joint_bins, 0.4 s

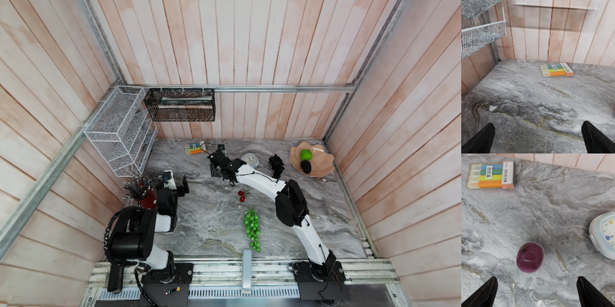R joints 48 134 119 -38 24 29, 447 86 122, 66 13 -74, 18 -98 -1, 83. L joints 0 88 16 62 -6 -3, 380 321 119, 98 9 -20, 10 -99 4, 94. Camera -118 47 909, 64 0 -77, -1 -100 -1

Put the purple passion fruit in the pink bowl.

131 133 135 127 128 129 225 128 128 128 128 128 128 255
